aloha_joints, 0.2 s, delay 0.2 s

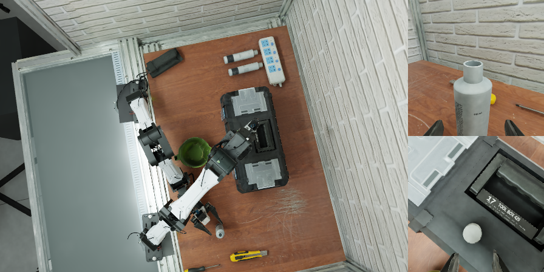R joints 41 128 140 -69 1 0, 410 54 228, 41 36 -84, 66 -75 -1, 33. L joints -70 143 83 63 -16 1, 269 -278 100, 60 -80 4, -80 -60 1, 60. Camera 260 -65 1332, 1 13 -99, 99 -12 -1
[-1.215, 2.497, 1.449, 1.095, -0.279, 0.015, 0.63, 0.719, 2.233, 2.447, -1.200, 0.011, -0.001, 0.35]

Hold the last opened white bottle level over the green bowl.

[-1.208, 2.570, 1.545, 1.018, -0.264, 0.008, 0.63, 0.719, 2.233, 2.447, -1.200, 0.011, -0.001, 0.35]
